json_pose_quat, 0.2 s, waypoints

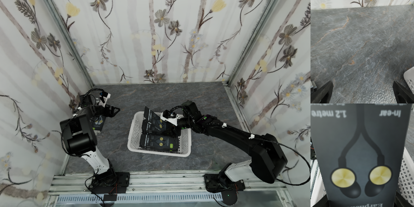R 227 19 177, 6 84 -53, 99 -12 -7, 71. L 402 347 110, 60 -54 -59, -46 -84 29, 94. Camera -155 44 883, 61 3 -79, 2 -100 -2
{"right": {"position": [0.227, 0.019, 0.177], "rotation": [0.342, -0.665, -0.569, -0.340], "gripper": 0.071}, "left": {"position": [0.402, 0.347, 0.110], "rotation": [0.237, 0.877, -0.160, 0.387], "gripper": 0.094}}

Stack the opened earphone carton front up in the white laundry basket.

{"right": {"position": [0.214, 0.011, 0.175], "rotation": [0.290, -0.685, -0.601, -0.293], "gripper": 0.061}, "left": {"position": [0.397, 0.385, 0.088], "rotation": [0.181, 0.924, -0.133, 0.310], "gripper": 0.095}}
